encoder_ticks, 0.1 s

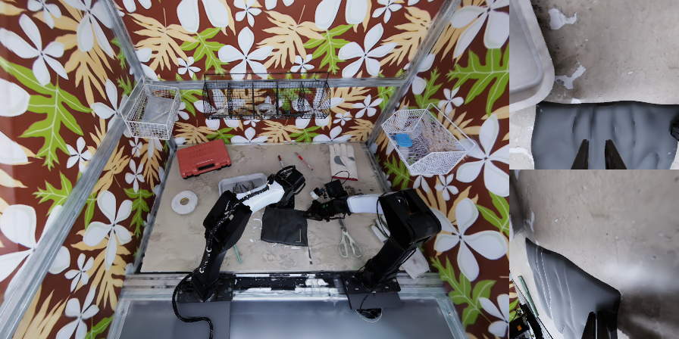R joints 14 100 41 -9 -40 32, 278 -120 17, 11 67 -73, -12 -72 -68, 0. L joints -48 117 89 -48 -6 -41, 309 -9 66, 23 -9 -97, -14 -99 6, 15. Camera -118 114 892, 61 -1 -79, -5 -100 -2
2212,3186,2512,1948,1597,2413,0,1503,3381,3060,1499,1978,1587,15

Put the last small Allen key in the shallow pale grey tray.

2215,3203,2503,1949,1628,2410,0,1384,3350,3054,1474,1954,1457,16
